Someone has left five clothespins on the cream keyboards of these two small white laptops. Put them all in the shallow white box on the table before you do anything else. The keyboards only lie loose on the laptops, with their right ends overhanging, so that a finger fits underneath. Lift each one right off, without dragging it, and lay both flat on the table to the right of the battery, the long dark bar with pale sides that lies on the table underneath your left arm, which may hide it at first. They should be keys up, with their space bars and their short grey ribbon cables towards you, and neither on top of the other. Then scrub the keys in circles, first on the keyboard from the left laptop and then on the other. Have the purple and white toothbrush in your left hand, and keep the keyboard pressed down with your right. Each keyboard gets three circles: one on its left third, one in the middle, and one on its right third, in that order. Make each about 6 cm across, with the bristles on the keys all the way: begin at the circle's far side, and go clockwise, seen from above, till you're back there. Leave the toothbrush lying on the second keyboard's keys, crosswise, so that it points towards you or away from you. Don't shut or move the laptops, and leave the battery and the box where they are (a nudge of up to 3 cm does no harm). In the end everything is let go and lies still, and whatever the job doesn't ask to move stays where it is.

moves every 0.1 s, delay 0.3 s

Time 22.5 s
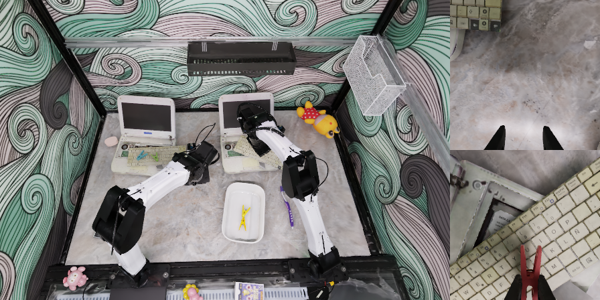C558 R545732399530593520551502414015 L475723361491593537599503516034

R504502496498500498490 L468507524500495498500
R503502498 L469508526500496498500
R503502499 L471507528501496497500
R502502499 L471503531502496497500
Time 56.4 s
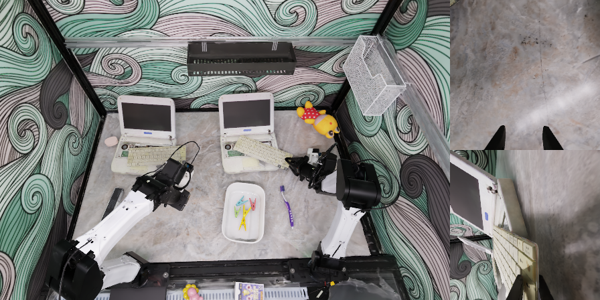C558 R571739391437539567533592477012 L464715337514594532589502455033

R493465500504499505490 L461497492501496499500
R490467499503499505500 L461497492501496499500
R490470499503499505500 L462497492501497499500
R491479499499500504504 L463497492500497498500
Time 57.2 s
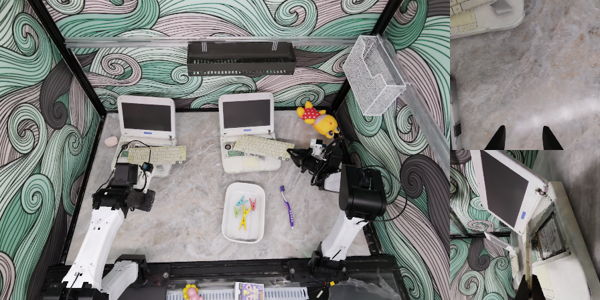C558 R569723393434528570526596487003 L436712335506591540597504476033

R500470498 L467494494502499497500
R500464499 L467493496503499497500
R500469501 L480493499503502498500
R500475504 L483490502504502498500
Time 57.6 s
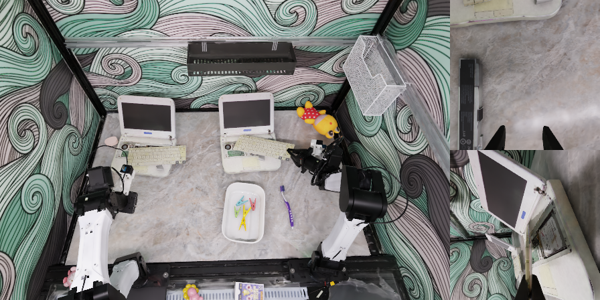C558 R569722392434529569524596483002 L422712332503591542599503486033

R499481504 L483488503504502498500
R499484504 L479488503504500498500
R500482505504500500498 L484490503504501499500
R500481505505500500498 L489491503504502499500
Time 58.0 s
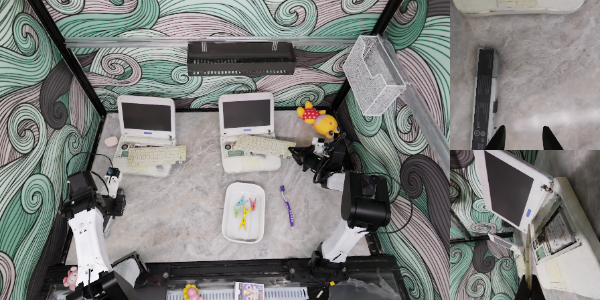C558 R569718391434531569524595480002 L413712330502590543600502491033

R500481505505500500498 L491490504504502499500
R500485503504500500498 L489490504503501499500
R500491502 L490490505503501499500
R500497501 L490490504503501499500
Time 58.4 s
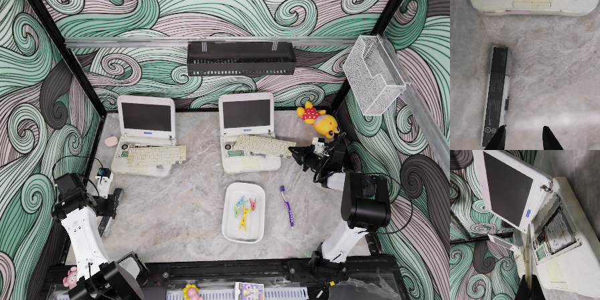C558 R570716392434531569524595480002 L408711329501590544600501494033

R500500500 L491491503503501498500
L491491503504500499500
L493491504503501499500
L496492504503502499500
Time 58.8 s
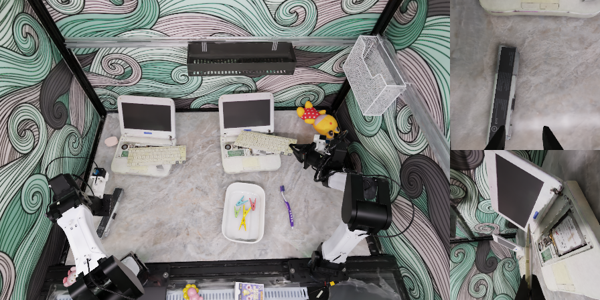C558 R570713392435529570524596483002 L405711329501590544600501496033

L497492505503502499500
L498492504503502499500
L499492504503502499500
L499492504503502499500
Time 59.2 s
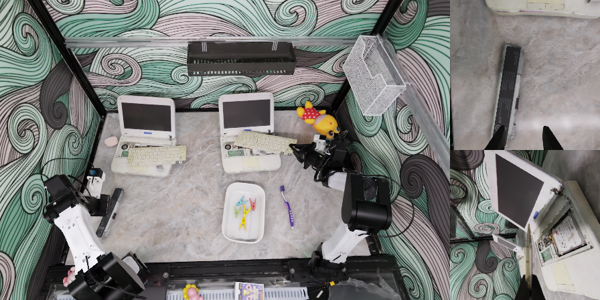C558 R570713393435529570524596483002 L403710329501590544600501497033

L499492504503502499500
L499493503503501499500
L500496502
hold
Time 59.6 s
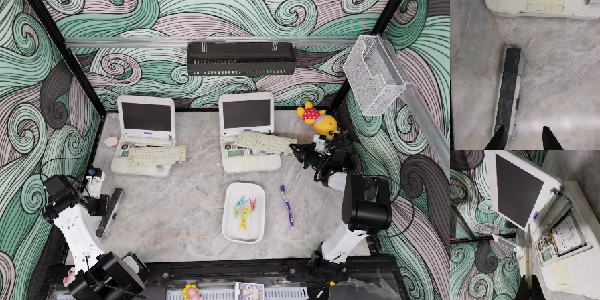C558 R570713393435529570524596483002 L403710330501589545600501497033

hold
hold
hold
hold
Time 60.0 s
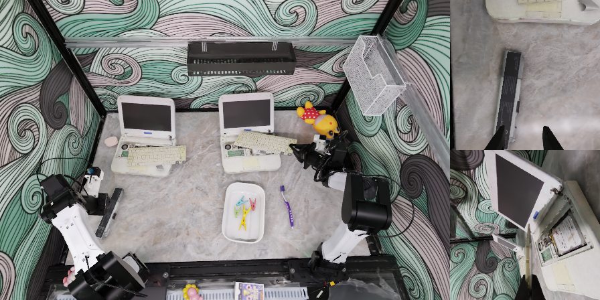C558 R570713393435529570524596483002 L402708330502588547600500496033

R488501493500499500498
R476501485500498500498
R465501478500497500498
R461502473500496500498
R464502475
R466502476500499499498
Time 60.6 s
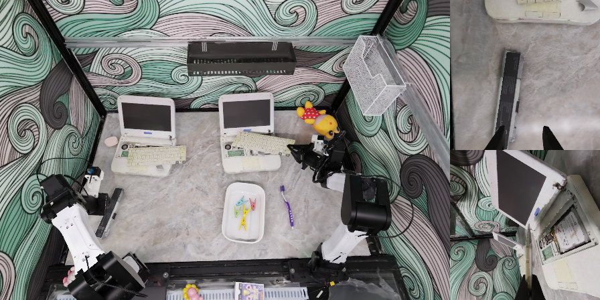C558 R566713390433528569524596484002 L403708330502588547600500496034

R467503477499500499498
R467502477500500500498
R468503477500500500498
R468504477499500500498
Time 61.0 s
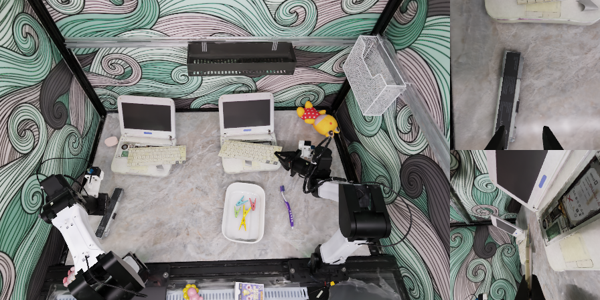C558 R552713382428528564525596486002 L403708330502588547600500496034

R468503478500501500498
R469502478500501500498
R470503478500501500498
R471503479500501500498
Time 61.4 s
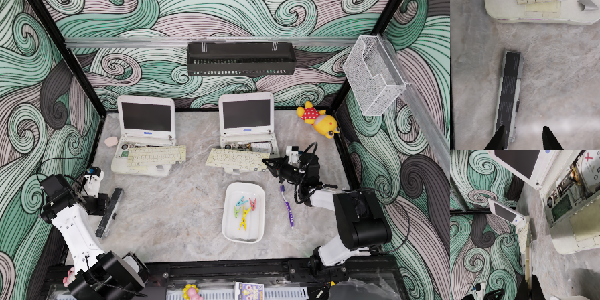C558 R539713374425529560526596487002 L403708330502588547600500496034

R471502479
R470502479500502500498
R470502479500502500498
R471502480500502500498
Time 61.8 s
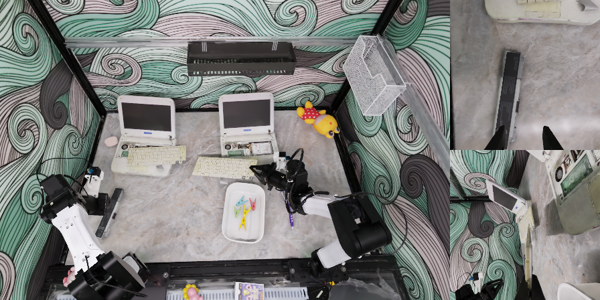C558 R527713365422529556527596488002 L403708330502588547600500496034

R472503481500502500498
R473503481
R472503482500503500498
R471504482500503500498
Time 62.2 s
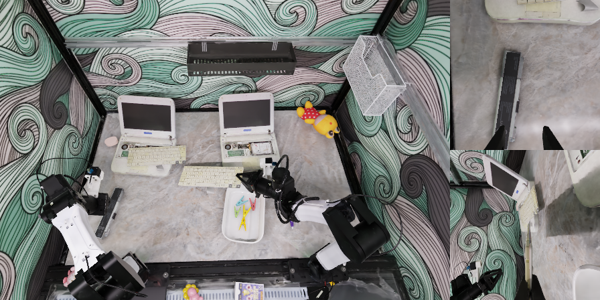C558 R514713357419529551527596489002 L403708330502588547600500496034

R470505484500502500498
R469505487
R468504488501503500498
R467504487501503500498
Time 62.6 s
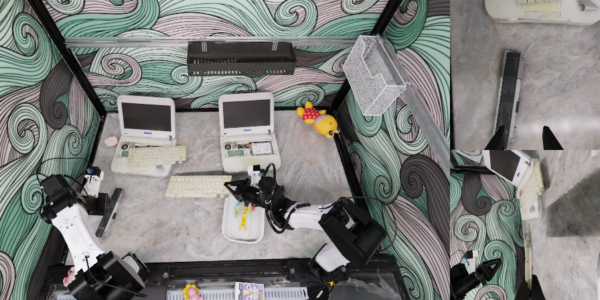C558 R503713348417529547528596490002 L403708330502588547600500496034

R467505487501502501498
R467507487
R468508487501502500498
R468509486501502500498
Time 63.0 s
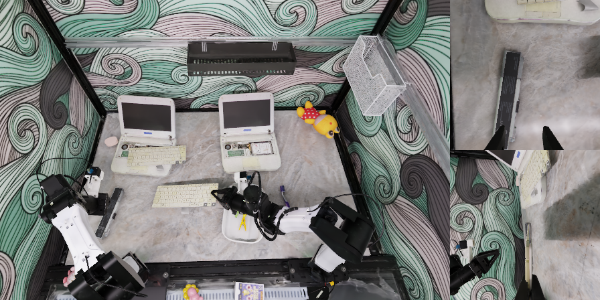C558 R491714340415530544529595492002 L403708330502588547600500496034

R467509486501502501498
R467511486501502501498
R467513485500502501498
R468514485500502500498
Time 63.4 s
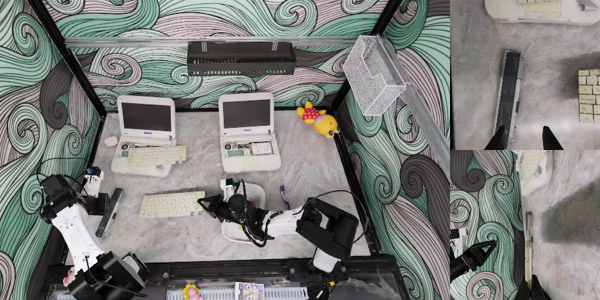C558 R479716333413530540529595493002 L403708330502588547600500496034

R474519489501503501498
R480524492501504500498
R492533498501505499498
R501536502501505499498
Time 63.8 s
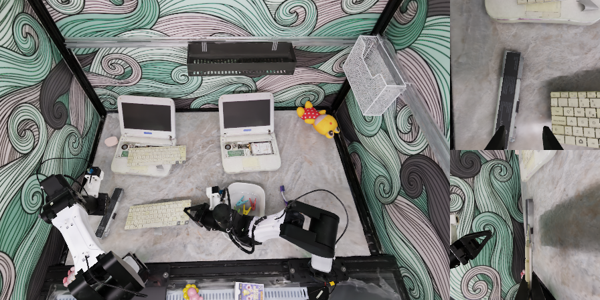C558 R469718326412530537529595494002 L403708330502588547600500496034

R504525506501505496514
R505517507500505493506
R507521506499504487500
R508526506498504482500
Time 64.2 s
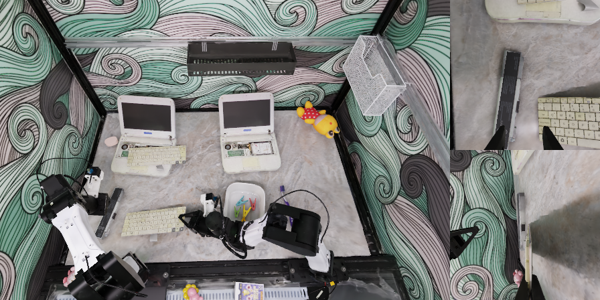C558 R464727323412530537530595494004 L403708330502588547600500496034

R510529505498504480500
R512531504498503479500
R514535504498503478508
R517543503497503475507
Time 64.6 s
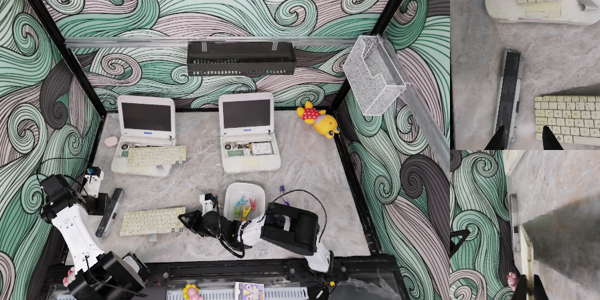C558 R463730323414537537537593492006 L403708330502588547600500496034

R518545501497503474507
R516541501498503476500
R513531502499503481512
R512524502500502486510
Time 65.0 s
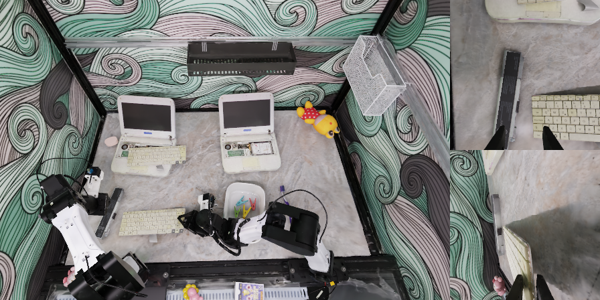C558 R463735323420549535549587490014 L403708330502588547600500496034

R515520500500502485505
R518517498500502483500
R521514495499502479500
R524509493498502477500
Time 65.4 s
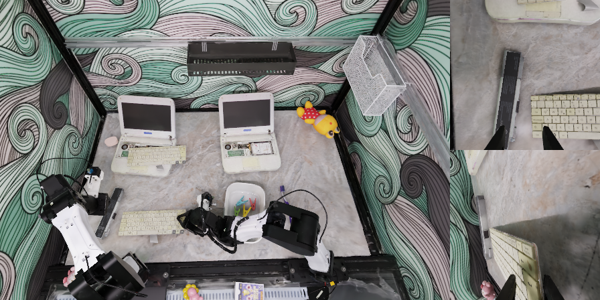C558 R463737324426557534557581487025 L403708330502588547600500496034

R525506492498502477500
R526505493498502478500
R525500496499502482508
R525495499499503485508
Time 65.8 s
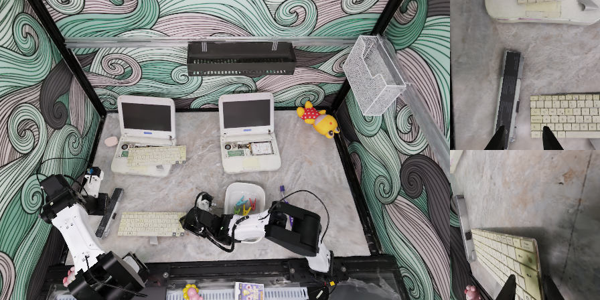C558 R465739322434568532567572485025 L403708330502588547600500496034

R522487500500503489505
R518480501501502491500
R516487501501502492500
R515498502501502492500
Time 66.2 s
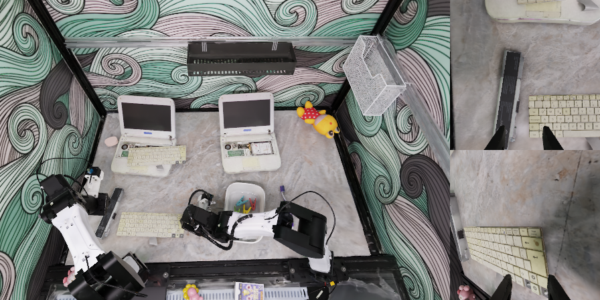C558 R468735321441575530574565483033 L403708330502588547600500496034

R516509501501502491500
R516513501501502491500
R514511501501502492500
R514510502501502493500
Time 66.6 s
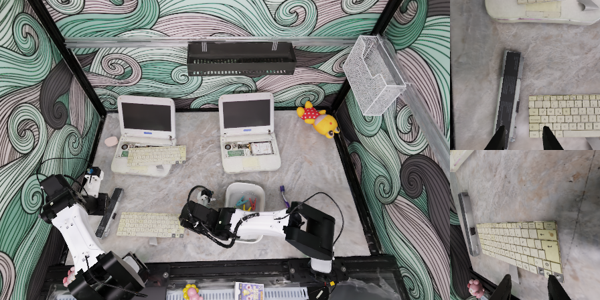C558 R468728321441575530574565483033 L403708330502588547600500496034

R512509503501502494500
R509506502501502495500
R506505501501501497500
R504503501
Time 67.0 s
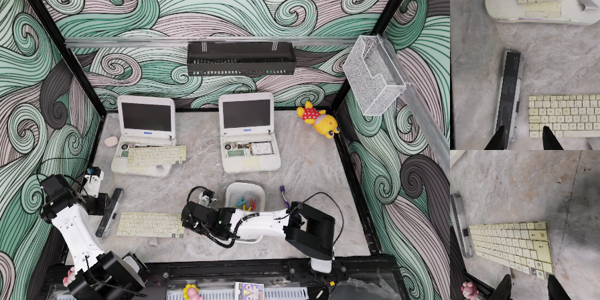C558 R470730320444577530576562482033 L403708330502588547600500496034

R501502501
hold
hold
hold
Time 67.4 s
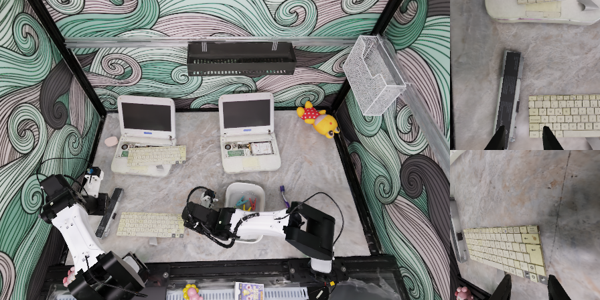C558 R471731321447579531578560482033 L403708330502588547600500496034

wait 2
R496501507500500502500
R483498530499501507500
R469495563499501514500
R459493602501501521500
R460491628504500526500
R473489635509497528500
R487485627513494527500
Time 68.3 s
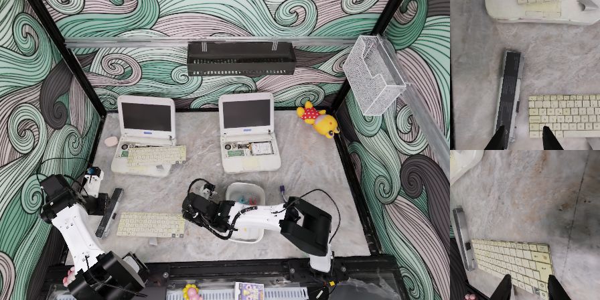C558 R468730333443575533574565479033 L402708330502588547600500496034

R497484604515491524500
R497485568513490518500
R490487530510490512500
R482489503506490508500
